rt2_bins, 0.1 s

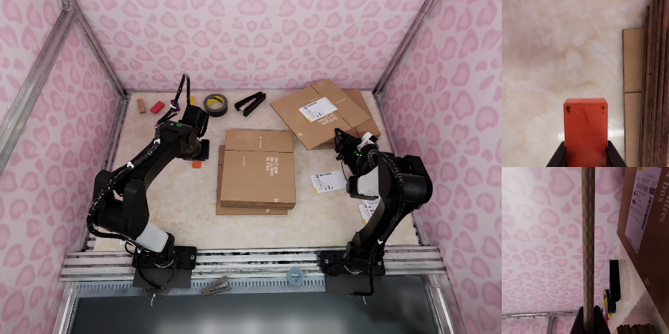R 439 -278 128, 94 32 -5, -5 0 -100, 6. L 327 221 122, 31 0 -95, -1 -100 -1, 29. Camera -158 34 941, 48 0 -88, 3 -100 1

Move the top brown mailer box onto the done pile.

0 135 120 127 128 128 114 255 128 128 128 128 128 128 222
